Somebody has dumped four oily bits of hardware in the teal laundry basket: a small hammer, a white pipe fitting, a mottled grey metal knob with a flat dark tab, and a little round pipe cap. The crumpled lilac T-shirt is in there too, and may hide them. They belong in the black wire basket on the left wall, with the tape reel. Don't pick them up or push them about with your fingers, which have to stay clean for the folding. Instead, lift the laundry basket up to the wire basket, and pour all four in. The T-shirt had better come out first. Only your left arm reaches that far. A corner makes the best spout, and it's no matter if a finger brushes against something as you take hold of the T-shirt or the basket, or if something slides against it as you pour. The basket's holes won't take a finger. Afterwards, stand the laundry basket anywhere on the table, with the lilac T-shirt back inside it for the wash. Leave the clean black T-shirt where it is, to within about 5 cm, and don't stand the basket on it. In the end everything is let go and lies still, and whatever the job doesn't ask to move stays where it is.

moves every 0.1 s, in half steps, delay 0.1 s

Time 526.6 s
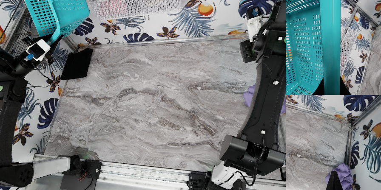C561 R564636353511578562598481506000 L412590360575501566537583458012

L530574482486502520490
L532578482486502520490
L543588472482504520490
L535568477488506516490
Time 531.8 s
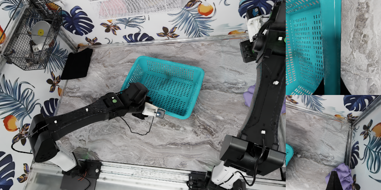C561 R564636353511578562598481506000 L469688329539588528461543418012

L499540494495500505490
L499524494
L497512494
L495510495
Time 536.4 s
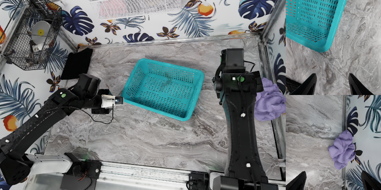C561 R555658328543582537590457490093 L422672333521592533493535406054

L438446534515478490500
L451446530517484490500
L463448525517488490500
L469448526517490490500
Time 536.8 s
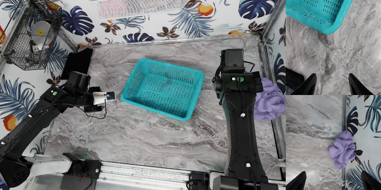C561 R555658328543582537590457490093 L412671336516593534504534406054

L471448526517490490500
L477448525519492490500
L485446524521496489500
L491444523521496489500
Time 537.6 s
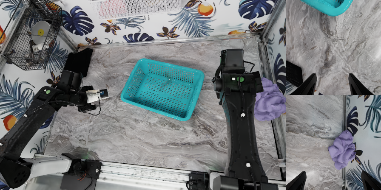C561 R555658328543582537590457490093 L404671338512593534511533406054

L499442524523498489500
L505442524523500487500
L507442523523500487500
L507444523523500489500
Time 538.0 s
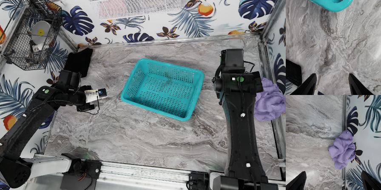C561 R555658328543582537590457490093 L402671338512593534512532406055

L507444523523500489500
L507448523521502489500
L506464519515502492500
L503486512508500497500
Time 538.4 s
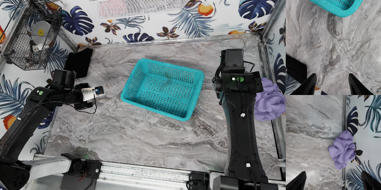C561 R555658328543582537590457490093 L403664340516590541514539409054

L503500506
L502504502
L500504500
L500504500
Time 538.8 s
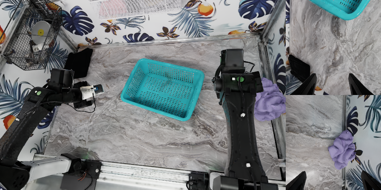C561 R555658328543582537590457490093 L403663341517589543514541410055

L500506500
L500504500
L498504500
L498504500
L498504500
L498504500
L498504500
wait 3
R508504499498500502500
R516508500499500504500
R538518499498500512500
R557528501496500519500
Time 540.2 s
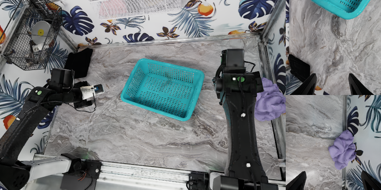C561 R556658328542583537590458490093 L403663341516589543514541410055

R571540505493500525500
R572548513492496529500
R553538520495494525500
R551530520499492524500
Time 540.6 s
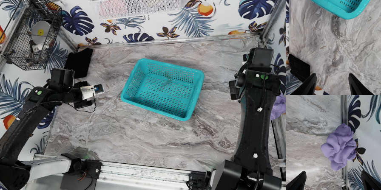C561 R568664326534589531594468487093 L403663341516589543514541410055

R549522518501492524500
R549524518501492524500
R534520512498494518500
R521520509498494516500
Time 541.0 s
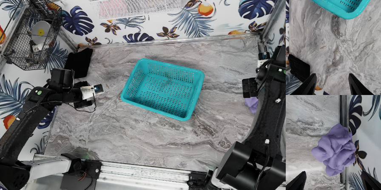C561 R577668327526592531596478486093 L403663341516589543514541410055

R519518508498494516500
R523518507498496516500
R525520503496498515500
R519518504496496513500
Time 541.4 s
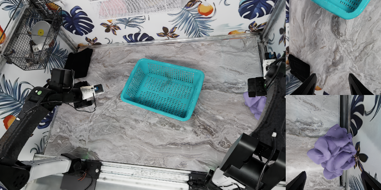C561 R581670328520593531598483487093 L403663341516589543514541410055

R513514504498496512500
R512514502498496512500
R514514502498498512500
R516516502497498510500
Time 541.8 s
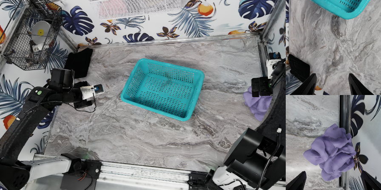C561 R583671328517594530598486488093 L403663341516589543514541410055

R512514502497498510500
R506512501497498508500
R502508502497498506500
R500508502497498506500
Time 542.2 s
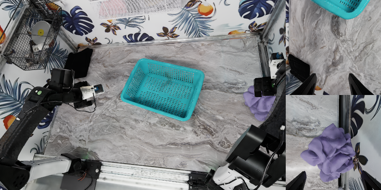C561 R585672328515594530599488488093 L403663341516589543514541410055

R502508502499498506500
R502508504499498506500
R502508502
R500506500
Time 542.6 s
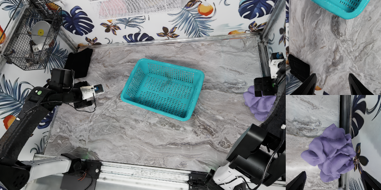C561 R585672328513595530599490488093 L403663341516589543514541410055

hold
hold
hold
hold
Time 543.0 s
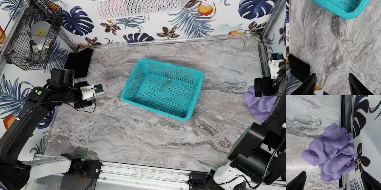C561 R585673328512595529599491489093 L403663341516589543514541410055

hold
R501506492
R500510482498502500500
R495524460498504502500
R491534441499506504500
R487534431500506502500
R490520439504506500500
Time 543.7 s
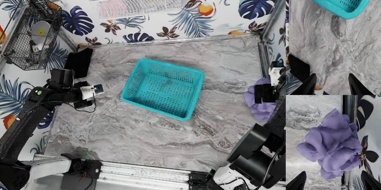C561 R584679321508596525599495486093 L403663341516589543514541410055

R495510456508502497500
R496508466506502497500
R495510472506500497500
R493510475
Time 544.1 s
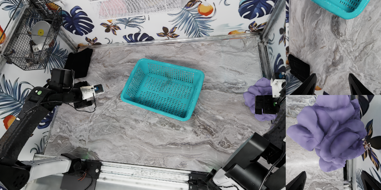C561 R583682313508597525598496483093 L403663341516589543514541410055

R493508477504500498500
R496504480
R494500487
R494502485
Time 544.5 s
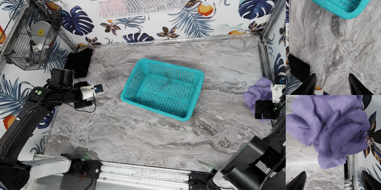C561 R583684309508597525598497482093 L403663341516589543514541410055

R492502485504500498500
R494504483
R494502485
R495500491
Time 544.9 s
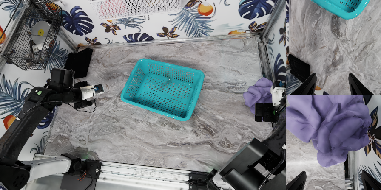C561 R583685307508597525598497482093 L403663341516589543514541410055

R493498495
R494496497
R494496497
R494496497
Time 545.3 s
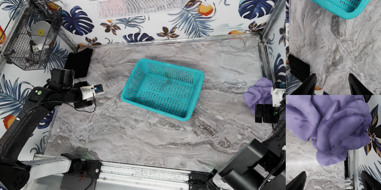C561 R583685306508596525598497482093 L403663341516589543514541410055

R494496497
R494496497
hold
hold
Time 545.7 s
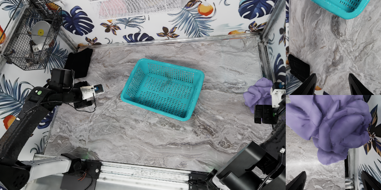C561 R582685306509596526598496482093 L403663341516589543514541410055

hold
hold
R500510504500502500500
R501518506
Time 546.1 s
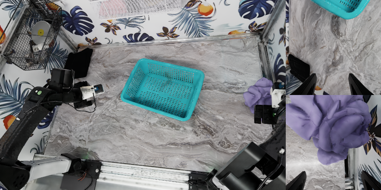C561 R582685306509596527598496482093 L403663341516589543514541410055

R503540512502504500500
R508556515504506500500
R508548515502506502500
R511548521502506502500
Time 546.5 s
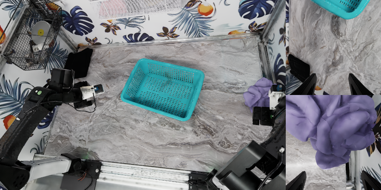C561 R582690306510596527598495481093 L403663341516589543514541410055

R511544525504506500500
R509548521504506501500
R506538515502506502500
R508532515
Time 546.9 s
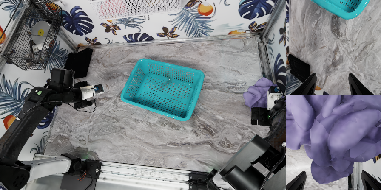C561 R583696308510595529598495480093 L403663341516589543514541410055

R506528515
R504532514
R501534510
R501532508497504504500
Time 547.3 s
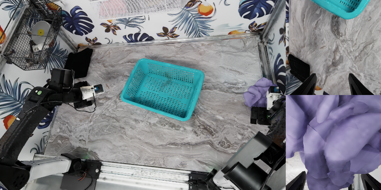C561 R584698310512595530598495479093 L403663341516589543514541410055

R501532508
R499532508
R499528506
R499522504498504502495
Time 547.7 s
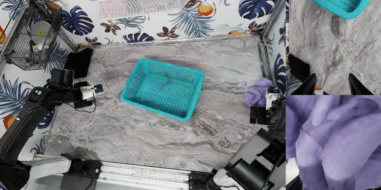C561 R584701311511595530598495479093 L403663341516589543514541410055

R500518502498504502495
R498516502496504502491
R498514502496504502491
R498514502496504502491
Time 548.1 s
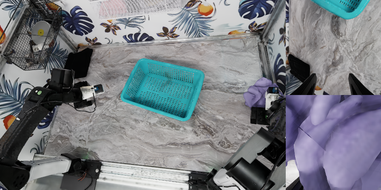C561 R584702311511595530598495479084 L403663341516589543514541410055

R500512502496502502491
R502508500498502500491
R504502501500502500491
R504498501500500498491
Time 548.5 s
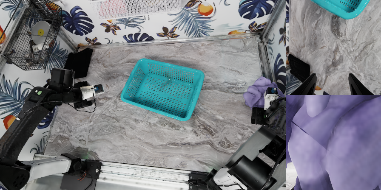C561 R584704311510595529597497478071 L403663341516589543514541410055

R504498500500500498491
R504498500500500498491
R504498500500500498495
R504498500500500500495
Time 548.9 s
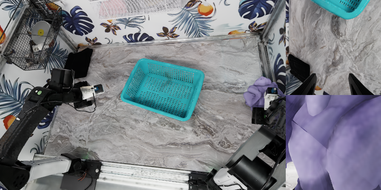C561 R584704311510595529597496478068 L403663341516589543514541410055

R504498500500500500495
R502498500500500500506
hold
hold
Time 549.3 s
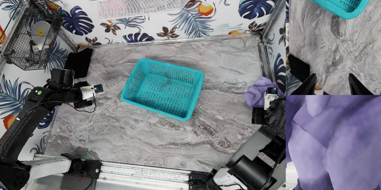C561 R584704311510595529597496478068 L403663341516589543514541410055

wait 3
R500494502
R498488502
R496476502
R492466503
R486444504502498500500
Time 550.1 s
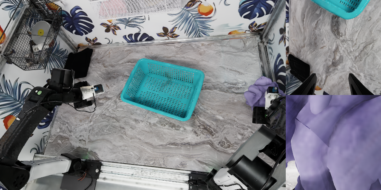C561 R584703311510595528597496478068 L403663341516589543514541410055

R481424506506498499500
R475396509510494499500
R469378512514492500500
R464366517520488501500
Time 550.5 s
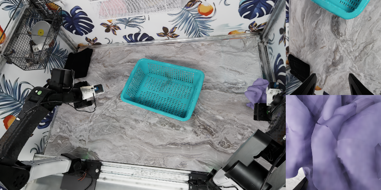C561 R583693312511595529598495479068 L403663341516589543514541410055

R454360520525484505500
R446352521529480506500
R442348523529476506500
R440346522531474506500
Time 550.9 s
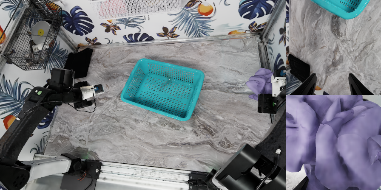C561 R581673316510592539599496483067 L403663341516589543514541410055

R436346522531472506500
R428354521531470508500
R422358522531470508500
R408376524529468508500
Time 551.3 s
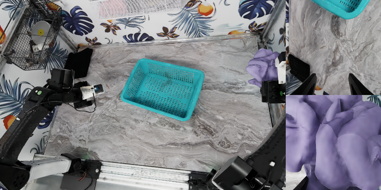C561 R576650320505586551600498493067 L403663341516589543514541410055

R397392527527466509500
R391420528523466509500
R390436526521468509500
R402444520519472508500
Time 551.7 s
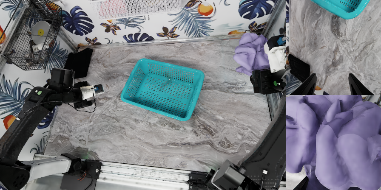C561 R564637325495580559600500508067 L403663341516589543514541410055

R402448520519474506500
R402448522521476503500
R396452523521476505500
R426458517519484504500
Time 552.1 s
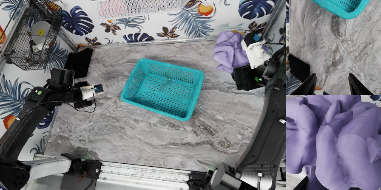C561 R550634329485579560598502522067 L403663341516589543514541410055

R430462519519486504500
R426468523518484502500
R413468529520482499500
R407472530520480498500
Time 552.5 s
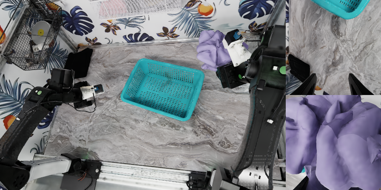C561 R538632332478577560595502532067 L403663341516589543514541410055

R413476529518482498500
R421478530518484496500
R421484532516486496500
R422490536513486494500
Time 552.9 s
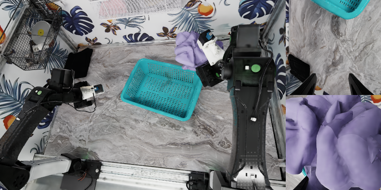C561 R522631335472576559590499544067 L403663341516589543514541410055

R424496538513486494500
R425500542511486495500
R425500544511488495500
R425496544511488495500
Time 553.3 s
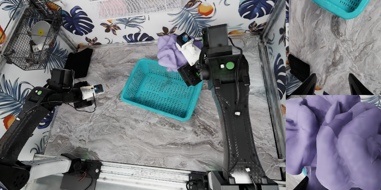C561 R509633339469577556585495553067 L403663341516589543514541410055

R427488543515488494500
R435478540518490496500
R444474537518492498500
R460472531518494500500
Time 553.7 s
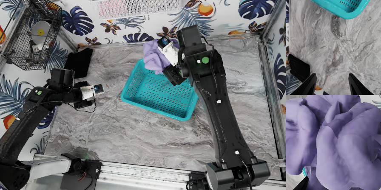C561 R497637343468579552579492561067 L403663341516589543514541410055

R467474528516496502500
R469474526514496502500
R469472526514496502500
R471474524514496502500
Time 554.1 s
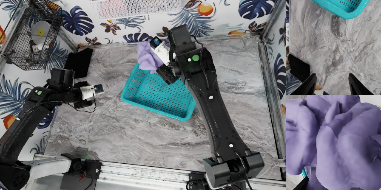C561 R492638345468580552577489563067 L403663341516589543514541410055

R474476519514496502500
R480474517513498504500
R478472519515498504500
R476472519515496504500
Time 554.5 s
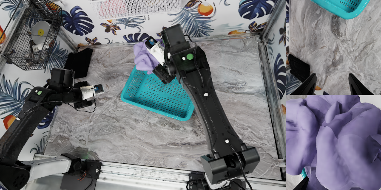C561 R490638346468580551575488565067 L403663341516589543514541410055

R476474519513496504500
R480474519513498504500
R486474516513498506500
R491474511513500506500
